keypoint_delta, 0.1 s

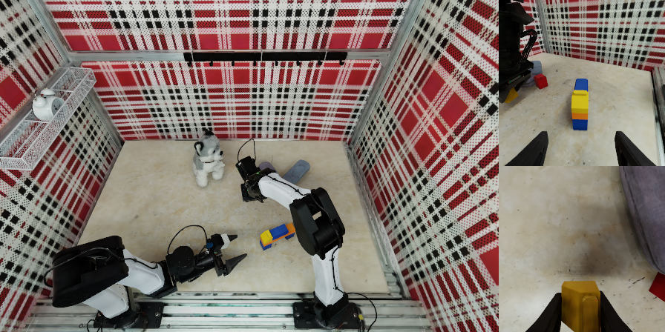R 14 833 532, -4 91 40, 99 -2 15, 31. L -41 767 292, 88 13 45, 45 0 -89, 66. Camera 887, 0 78 63, 100 1 0

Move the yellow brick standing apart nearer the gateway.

R519496471537490524476492510 L500500500498500504502500496
